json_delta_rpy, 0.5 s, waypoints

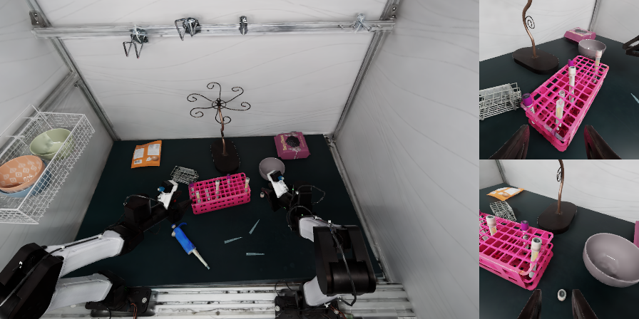R 385 -183 114, 72 60 -36, 64 -77 1, 33. L 315 132 130, 75 -57 -33, -60 -80 4, 60. Camera -112 -110 876, 64 5 -77, 6 -100 -1

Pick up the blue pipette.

{"right": {"position": {"x": 0.2, "y": 0.4, "z": 0.9}, "rotation": {"roll": 0.0, "pitch": 0.0, "yaw": 0.2}}, "left": {"position": {"x": -50.5, "y": 7.2, "z": -23.9}, "rotation": {"roll": 6.1, "pitch": 29.6, "yaw": 26.2}}}
